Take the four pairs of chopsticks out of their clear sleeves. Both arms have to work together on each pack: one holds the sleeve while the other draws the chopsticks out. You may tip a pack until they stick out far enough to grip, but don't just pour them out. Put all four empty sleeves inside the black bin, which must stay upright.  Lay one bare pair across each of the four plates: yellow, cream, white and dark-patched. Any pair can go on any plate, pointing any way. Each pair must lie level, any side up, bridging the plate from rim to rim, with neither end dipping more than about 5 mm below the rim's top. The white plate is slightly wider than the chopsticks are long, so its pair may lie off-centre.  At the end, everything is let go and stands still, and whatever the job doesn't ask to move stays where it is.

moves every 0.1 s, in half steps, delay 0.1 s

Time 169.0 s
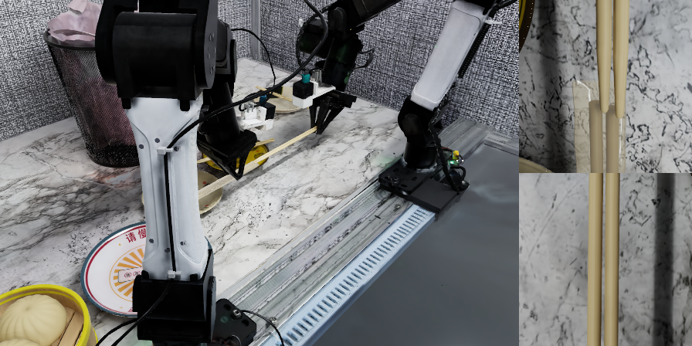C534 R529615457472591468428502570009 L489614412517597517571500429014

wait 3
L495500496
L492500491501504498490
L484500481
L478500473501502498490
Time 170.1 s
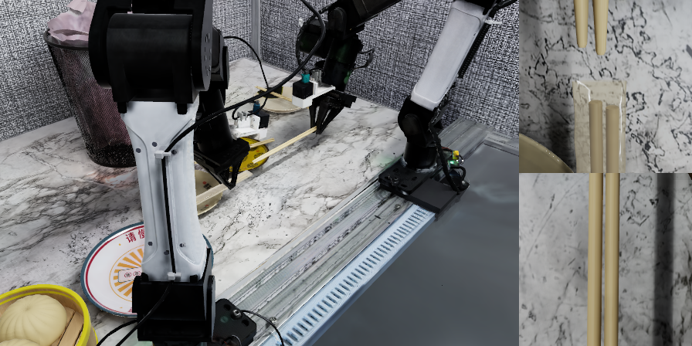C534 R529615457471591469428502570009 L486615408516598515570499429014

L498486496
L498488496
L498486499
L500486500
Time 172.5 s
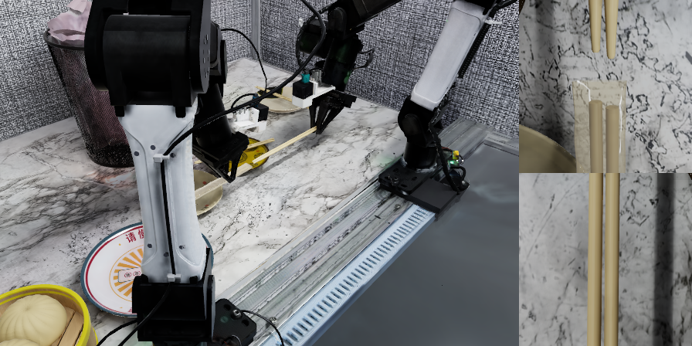C534 R529615457471591469428502570009 L486613409517597518570501429014

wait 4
L502500501
hold
L503500500
hold
hold
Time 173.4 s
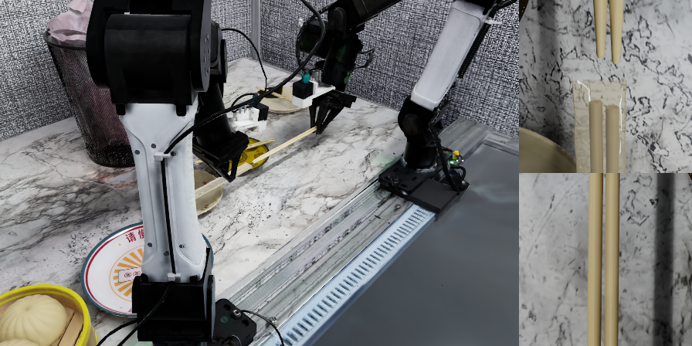C534 R529615457471591469428502570009 L486613409517597518570500429014

hold
hold
L506500499
L507500500
L504500501
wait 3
L503500502
L506500505500496500490
L507500508
L506500509
L504500511
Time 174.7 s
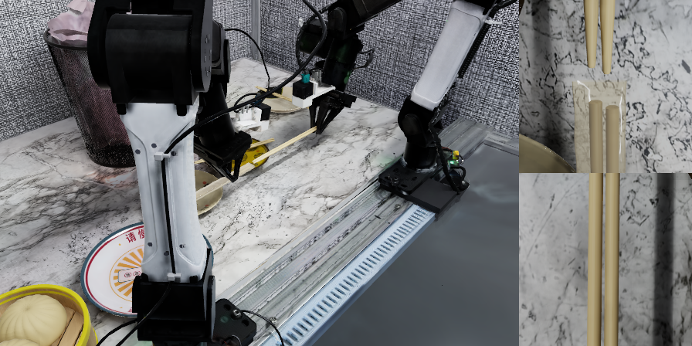C534 R529615457472591469428502570009 L487613409518597517571499430014

L506498512502500501490
L506498512
L504496511
L504496511
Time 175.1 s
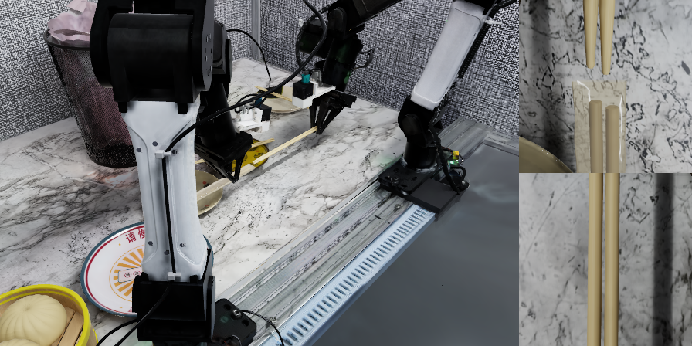C534 R529615457472591469428502570009 L487613410517597516572499430014

L503496512
L503496512
L503496512
L503496510
L503496510
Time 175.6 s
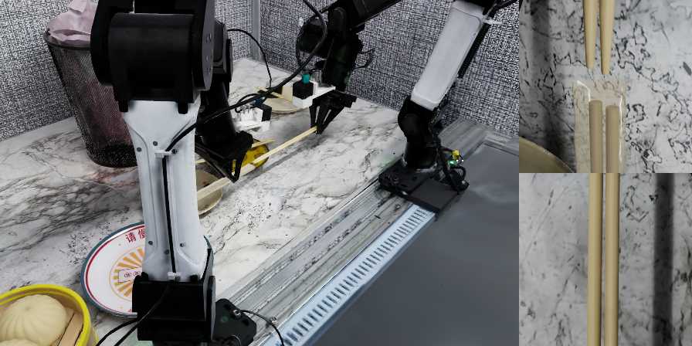C534 R529615457472591469429502570009 L487613410516597516571499430014

L503496510
L503496510
L504496508
L504496508
L504496508
L504496508
L504496508
L504496508
L504496508
L502496507
L502498507
L496496499504502498490
L489494492
L487494490
L486494489
L493494492
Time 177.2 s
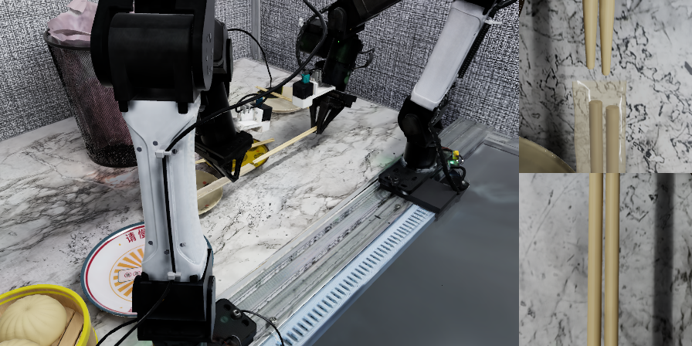C534 R529615457472591469429502570009 L487613410516597516571500429014

L498494493
L498494493
L495494494
L495494494
L495494494
L495494494
L496494492
L498496493
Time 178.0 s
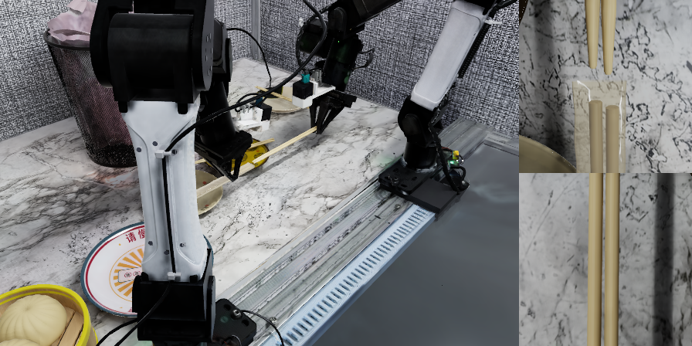C534 R529615457472591469429502570009 L487613410516597517570501429014

L499500494
L502504494
L502504494
L502504494
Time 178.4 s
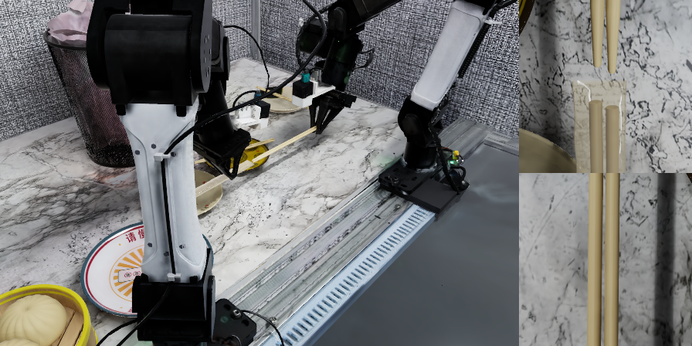C534 R529615457471590468429502570009 L486612410517597518571501429014

L501504496
L501504496
L501504496
L499504494
L499504494
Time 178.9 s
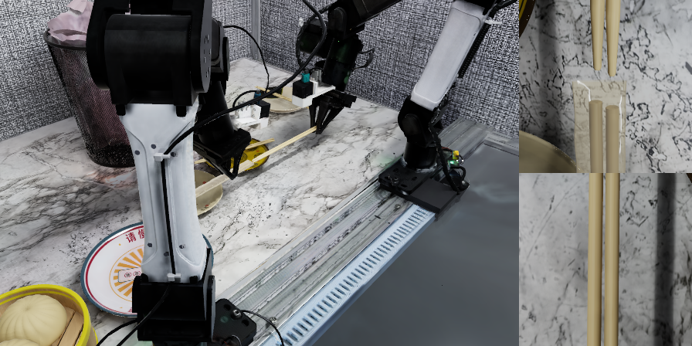C534 R529615457471590468429502570009 L487612410517597519571501429014

L499504494
L499504494
L499504494
L499504494
L499504494
L498504493
L498504496
L498504496
L498502496
L498504496
L498504496
L498504496
L498506496
L498506496
L498506496
L498506496
L500506497
L500506497
L500506497
L498508499
L498506499
L497506498
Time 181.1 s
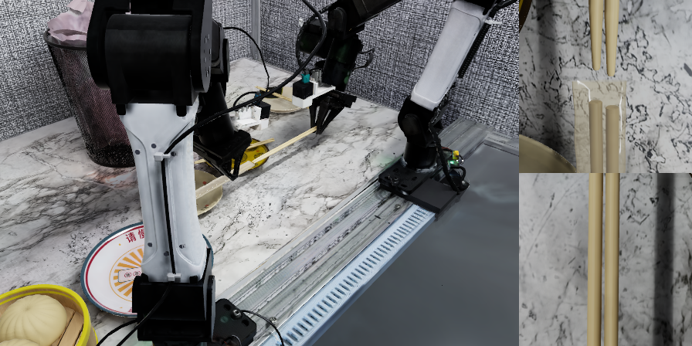C534 R529615457472591469429502570009 L487612410518597518571500429014

L497504498
L498504499
L498504499
L500500500500500500490
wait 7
L500500500
hold
L500502500
hold
L502502501
hold
L502504501
L500504503
L500504503
L500504503
L502504504
L502504504
L502506504
L502504504
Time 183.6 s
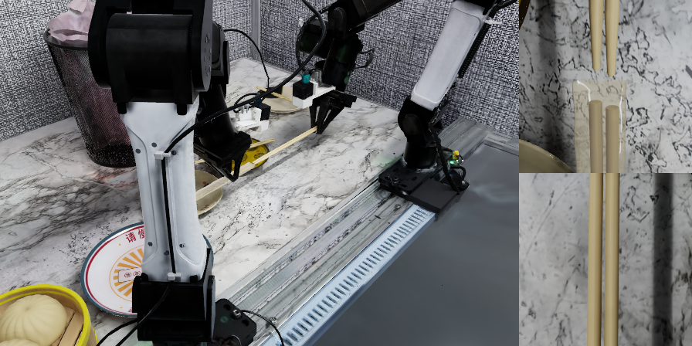C534 R529615457472591469429502570009 L487613410518597518570500429014

L500502503
L500502503
hold
hold
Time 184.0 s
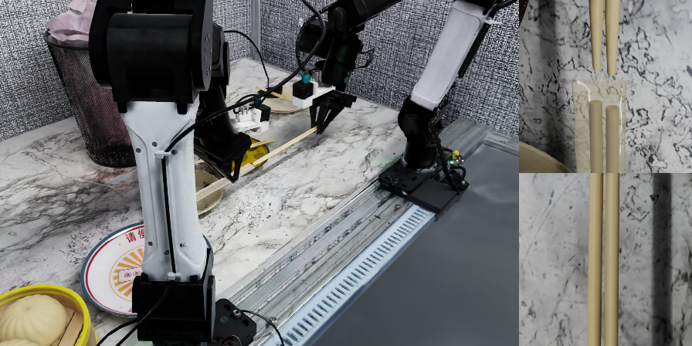C534 R529615457472591469429502570009 L487614410518597518570500429014

hold
hold
L500500500
hold
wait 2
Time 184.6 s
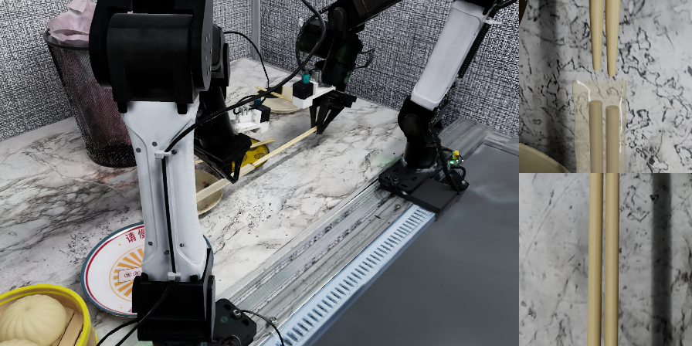C534 R529615457472591469429502570009 L487614410518597518570500429014

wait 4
L500496500
L500494500
L498490499
L498488499
L497486500
L497484500
L497482500
L496480499
L496478499
L494478501
L494478501
L493478502
L492478504
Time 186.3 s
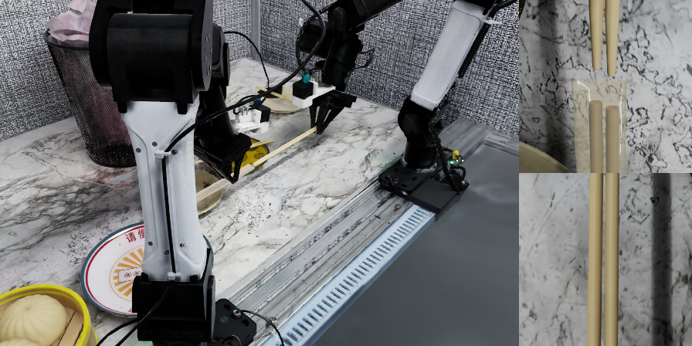C534 R529615457472591469429502570009 L487614410518597517571500429014

L492478504
L492478504
L494478505
L494478505
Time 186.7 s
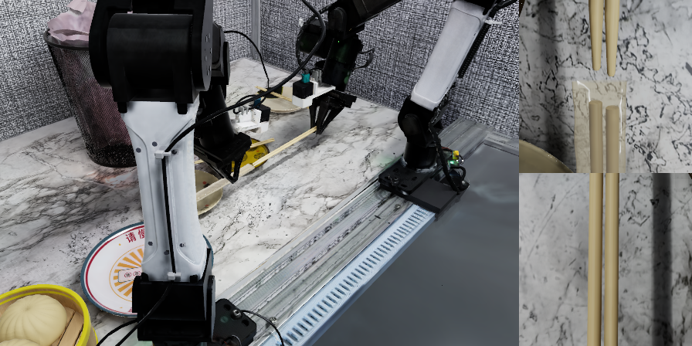C534 R529615457471590468429502570009 L487614410518597517571499429014

L492478507
L492478507
L491480508
R505502504 L494484508
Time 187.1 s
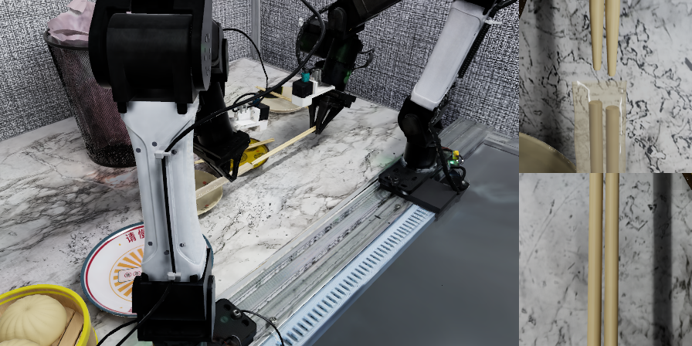C534 R528615456470590468428501570009 L486613410518597516570499429014

R506504502 L497488508
R508504503 L500490507
R508504503 L500490507
R508504503 L500500500500500500490
R508504503
R508504503
R508504503
R508504503
R508504503
R506504502
R506504502
R506504502
R504502501
R504502501
R504502501
R503502502
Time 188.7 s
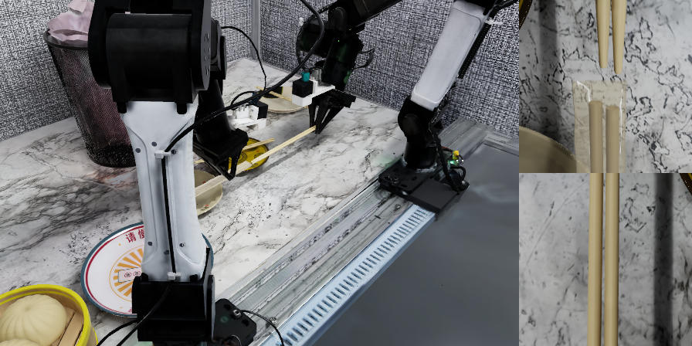C534 R528614456470590468429501570009 L486612410518597516570499429014

R502502501
R498500499
R492498494496500505491
R490496493495500506491
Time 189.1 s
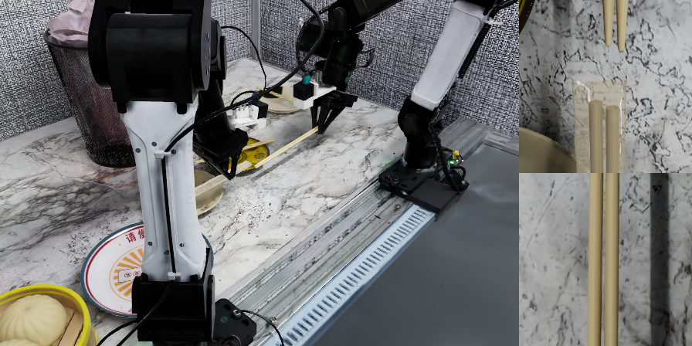C534 R530615457473592470429502570009 L486612410518597517570499429014

R492496494495500506491
R491496496495500506491
R491496496495500506491
R491496498
R493498500
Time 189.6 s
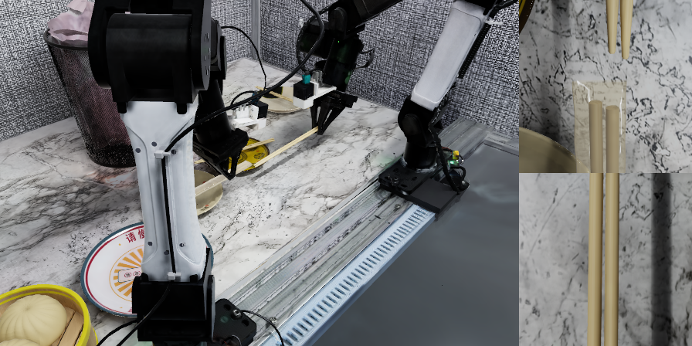C534 R530615457472591469429502570009 L486612410518597517570499429014

R496500502
hold
hold
hold
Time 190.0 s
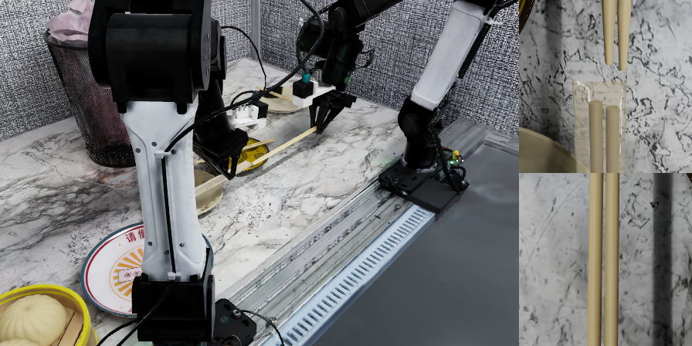C534 R529615456471590468429502570009 L486612410518597517570499429014

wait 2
L501502498
L501504498
L502506494
L502508491
L502508491
L500508493
L500510493
L500510493
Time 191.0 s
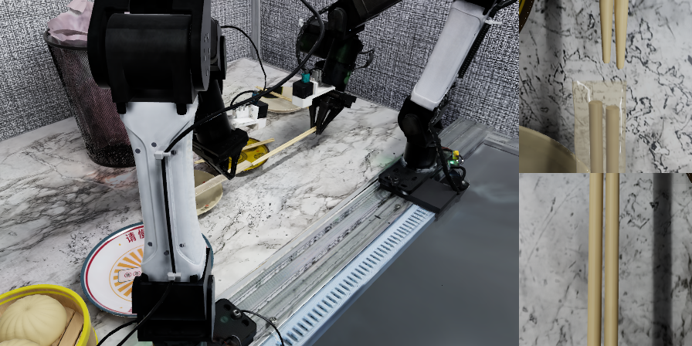C534 R529615456471590468428502570009 L486612410518597517570499429014

L499508494
L500504497
hold
hold
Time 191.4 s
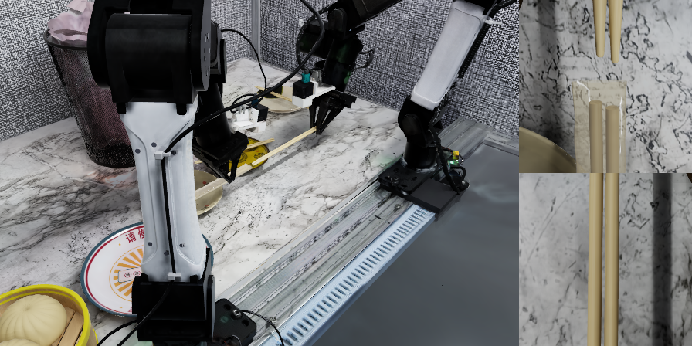C534 R529615456471590468428502570009 L486613409518597516570499429014

L503500502
L505502504
L505502504
L503502502
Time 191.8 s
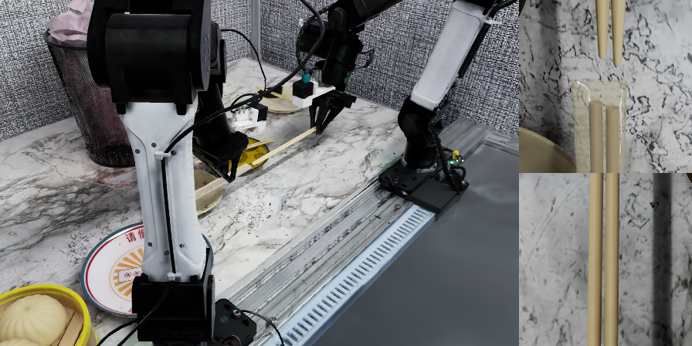C534 R529615456471590468428502570009 L486613409518597517571499429014

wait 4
L503502502
L503504502
L502504504
L500504503
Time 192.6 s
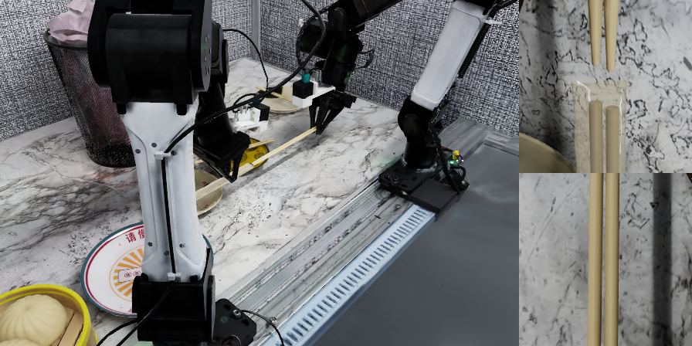C534 R529615456471590468428502570009 L487613409518597517570499429014

L500504503
L500504503
L500504503
L500504503
L499504502
L498502503
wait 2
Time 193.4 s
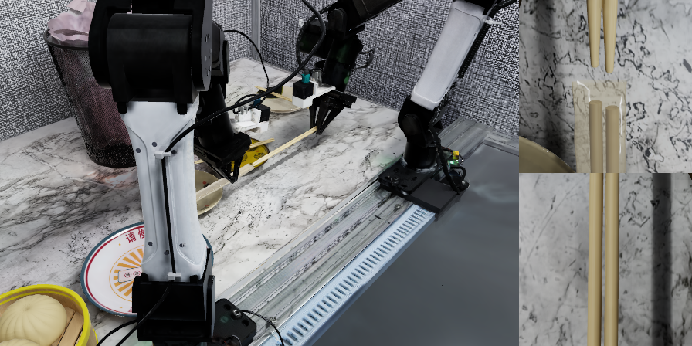C534 R529615457471590468428502570009 L487613410518597516570499429014

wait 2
L499498502
L500498503
L502498504
L504500505
L505500504
L505498504
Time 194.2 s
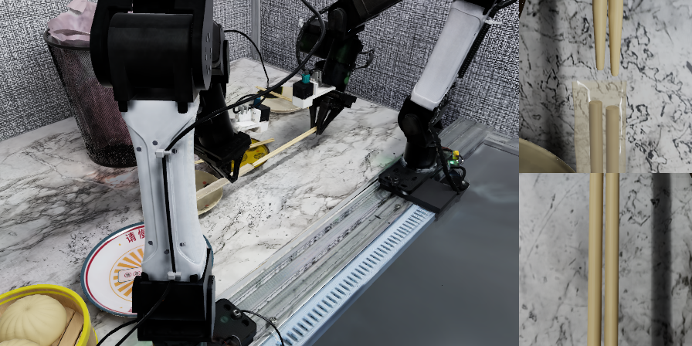C534 R529615457471590468428502570009 L487614410518597516570499429014

L503498502
L503498502
L503498502
L503498502
L503498502
L503498502
L503498502
L503498502
L503498502
L503498502
L503498502
L503498502
L503498502
hold
L503498502
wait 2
L484506481497498508505
L465512456490496517500
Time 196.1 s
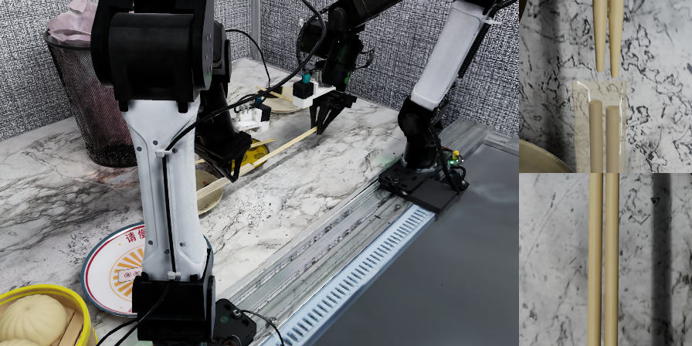C534 R529615457471590468429502570009 L487613410517597516571499429014

L455524416473494532500
L444536378454492548500
L446532365438492556500
R504502505 L453520370431492558500
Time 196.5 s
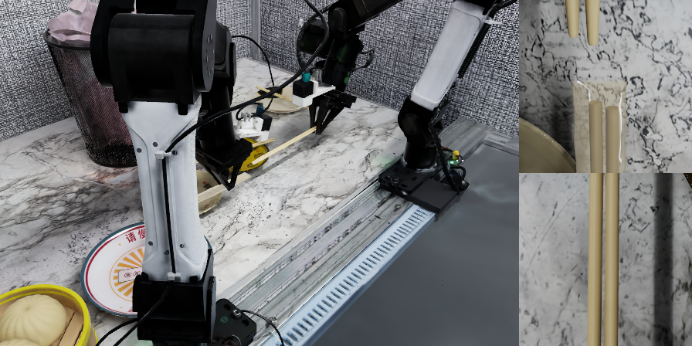C534 R529615456470589467428502570009 L485615404507599509571501430014

R504502505505500496491 L463502412436494555500
R504502505505500496491 L474484448444496551500
R504502505505500496491 L483482482465500536500
R504502505 L489490494476502525500
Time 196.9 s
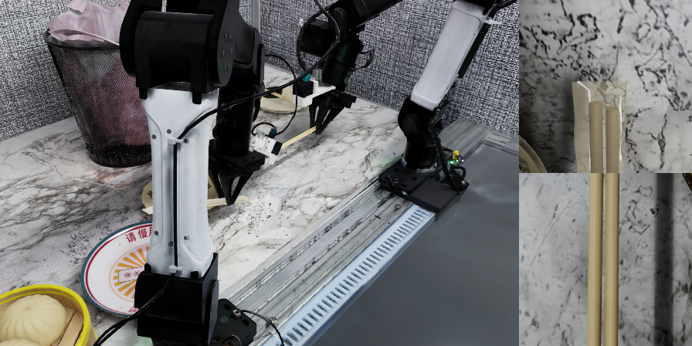C534 R529615456470589467428502570009 L486617399487598486571499429014

R504502505 L482496481481500518500
R502502504 L476498472484498515500
L469498464484498515500
L469498464485498514500
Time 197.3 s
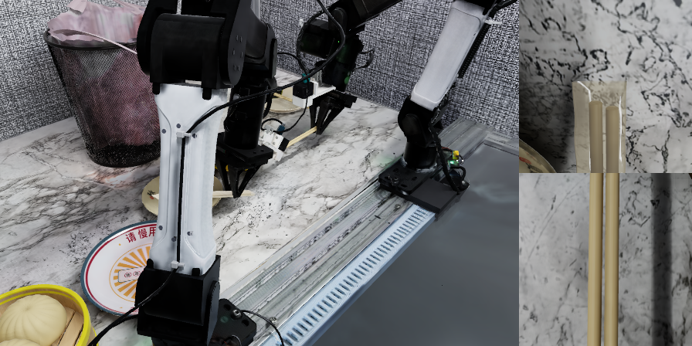C534 R529615457471590468429502570009 L488616402484597484570500429014

L471498466485500514500
L471498466485500514500
L474498468486500512500
L482500474488500509500
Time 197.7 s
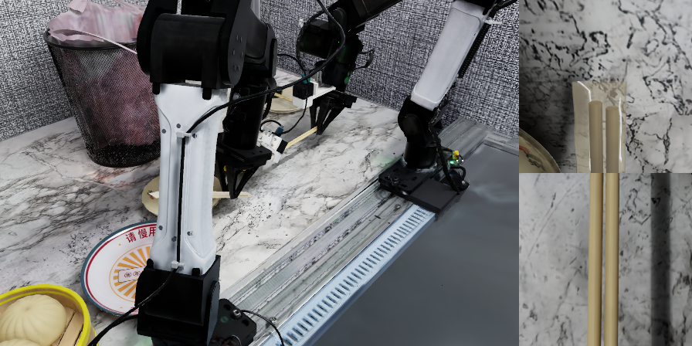C534 R529615457472591468428502570009 L487616400481596482570501429014

L487504480491500506500
L492504487493500502500
L498504493
hold
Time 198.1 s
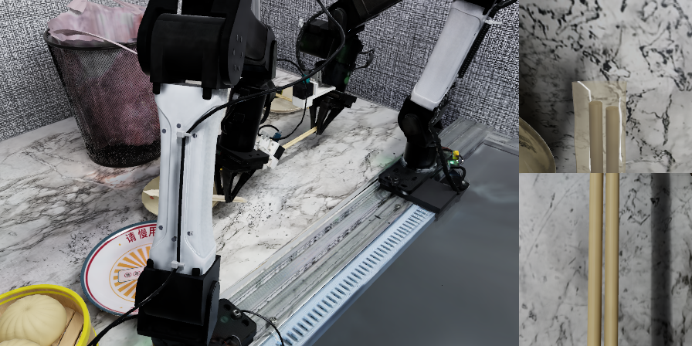C534 R529615457471591469429502570009 L485615398477595478570500428014

hold
hold
hold
L510510520516502485490
L520516540532506471490
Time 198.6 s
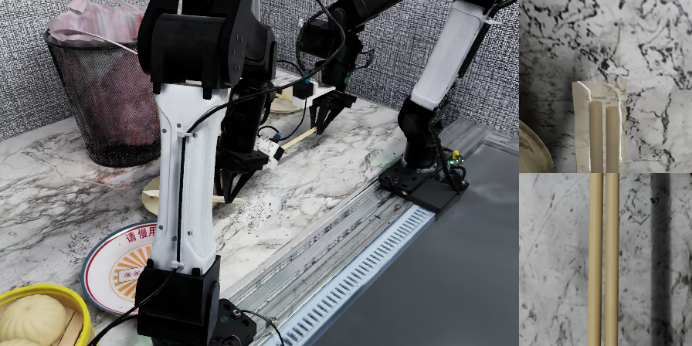C534 R529615457471591469429502570009 L485616397477595477570500428014

L522514544547508458490
L527498550560510447490
L528478559562510444490
L528466569559508444490
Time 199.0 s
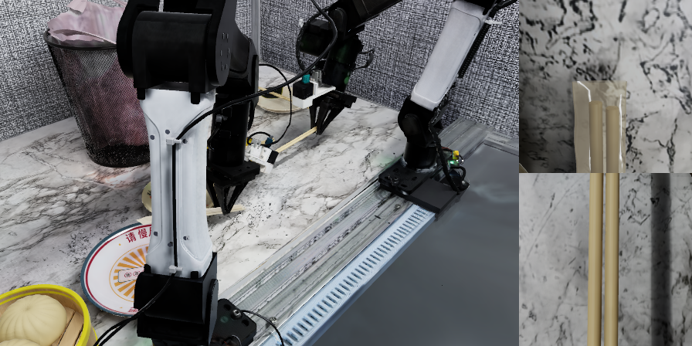C534 R529615457471591469429502570009 L484621396492599489570498429014

L526458582554506451490
L522452581548504459490
L521456568537502470490
L518462553529502482490
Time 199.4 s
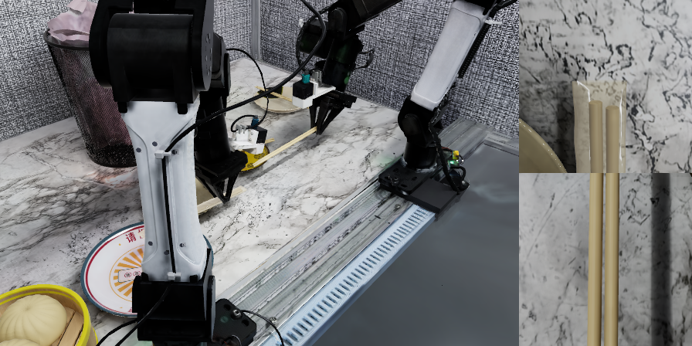C534 R529615457471591469429502570009 L483618402511599507571497430014

L519466544521504488490
L520468540519504492490
L520468540518504493490
L518470539518504493490
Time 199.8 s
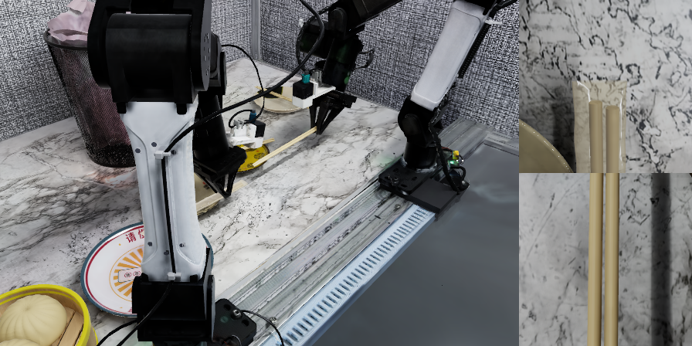C534 R529615457471591469429502570009 L484618404514598510572497430014

L518472536518504493490
L515474534516504492490
L516474532516504492490
L518474533516504492490
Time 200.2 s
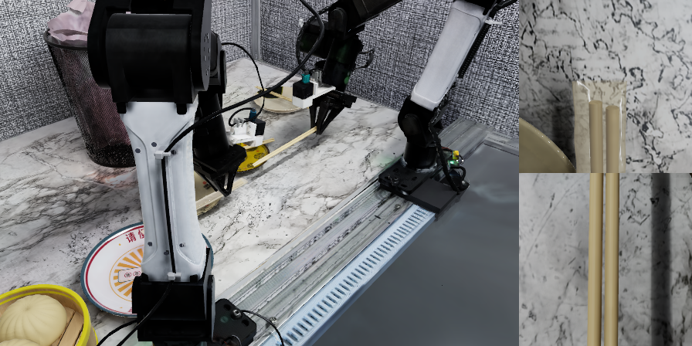C534 R529615457471591469429502570009 L484617405514598511572497430014

L516476532515504494490
L509480524512502497490
L508486513508502499490
L505492504
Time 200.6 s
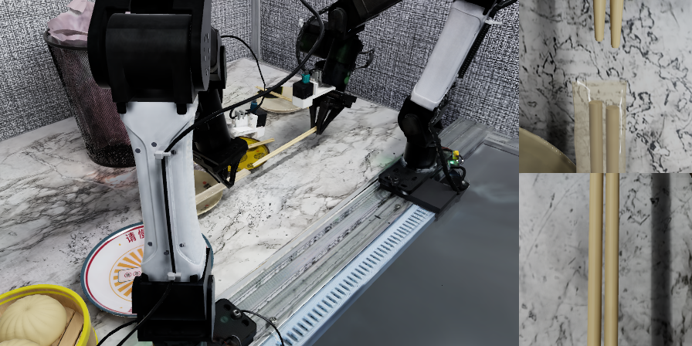C534 R529615457471591469429502570009 L485615409517597516571499430014

L502494501
hold
hold
hold
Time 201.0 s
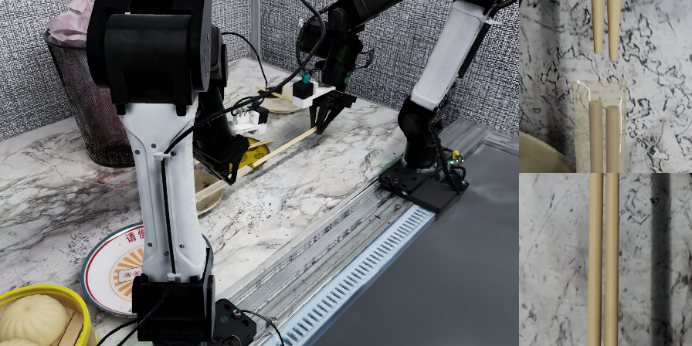C534 R529615457471591469429502570009 L486614409517597518571500429014

hold
L500502500
L502504501
L503504502
L503504502
L503504502
L500504503
L499504502
L499504502
L499506502
L499504502
L499504502
L500504500
L500504500
L500504500
L497504500
L497504500
L497504500
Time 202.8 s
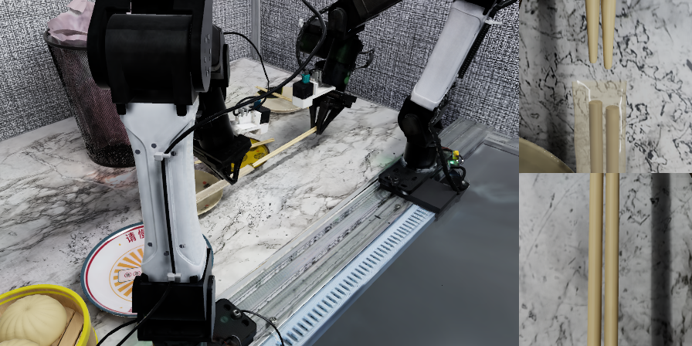C534 R529615457471591469429502570009 L487614409518597518570500429014

hold
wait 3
L499500502
L500502503
L502500504
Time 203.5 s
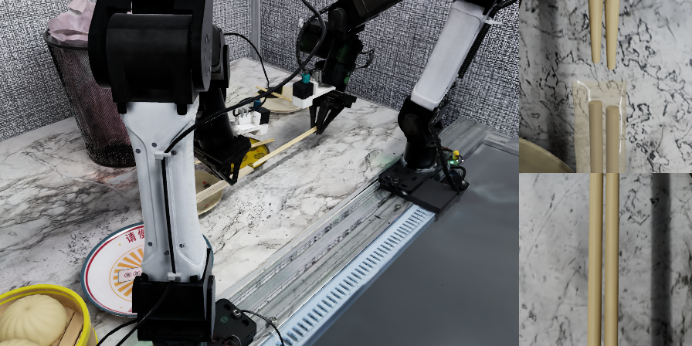C534 R529615457471591469429502570009 L486615410517597518571500429014

L503500502
L505500504
L505500504
L506500502
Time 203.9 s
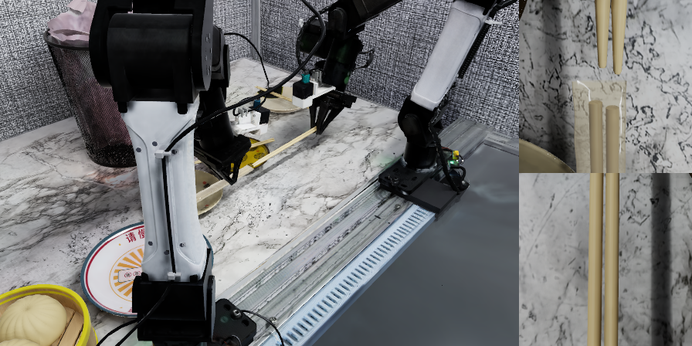C534 R529615457471591469429502570009 L486615410517597518571501429014

L506498502
L506498502
L506498502
L506498502
L506498502
L506498502
L506498502
L506498502
L506498502
L506498502
L505498504
L505498504
L505498504
L503498502
L503498502
L503498502
L503498502
L503498502
L503498502
L503498502
L503498502
L503498502
L503498502
L503498502
R496498502500498503491 L498498499501494498490
R492496501501498506491 L494498498501486498490
R486502502499496512491 L499498492501476498490
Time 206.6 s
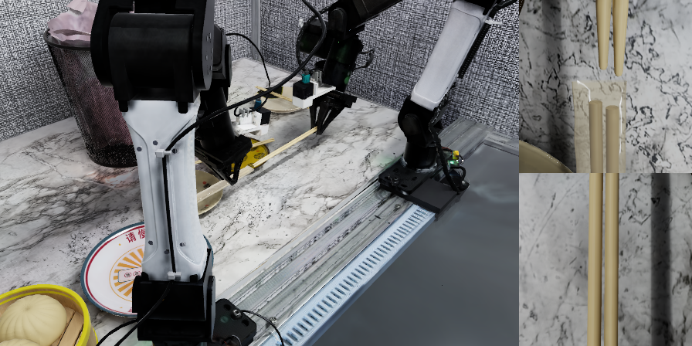C534 R529615457471591469429502570009 L487615410516597517571500430014

R482506501494494518491 L504496485502466497490
R484516498489494522491 L508496483503464500490
R488528493483496522491 L505496484502466501490
R495534486480498517491 L501498488502474504490
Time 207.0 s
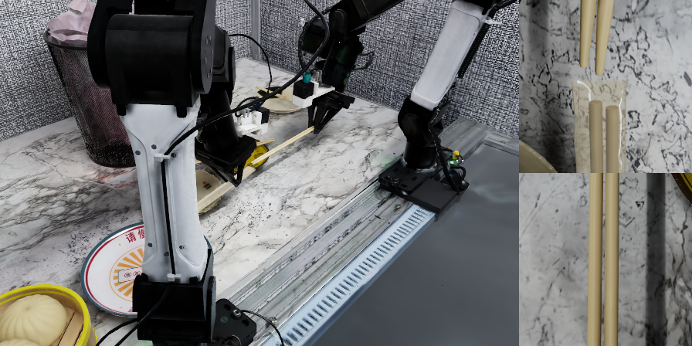C534 R528616458466589469427497569009 L489615409516597518579498439014

R501532486480500510491 L496500489502480504490
R504522485484500505491 L490500490502488507490
R510518487487500498491 L484502485500492507490
R514516488491500496492 L472508477494492511490
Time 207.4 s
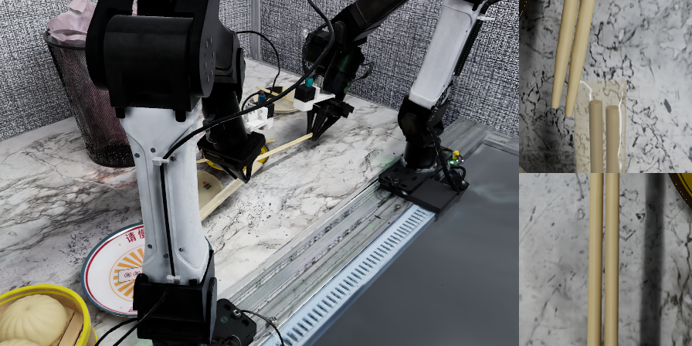C534 R527619457461584463428497569009 L493613410518596523582498443014

R516516489492500494492 L470512473492492511490
R516514492494500495492 L469512472490492513490
R516514492495500494492 L469512472492492514490
R516514492495500494491 L472512474492494514490
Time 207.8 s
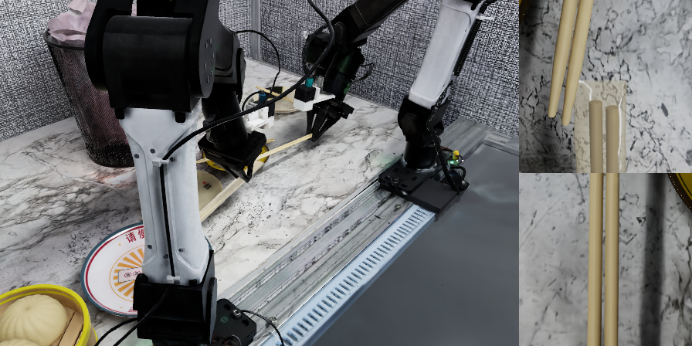C534 R527620457461583462428498569009 L493613410519595523582498443014

R516514492495500494491 L476508479493494512490
R513512492495500494491 L482506487494496508490
R509508494 L488504493496498505490
R506504495 L491502498
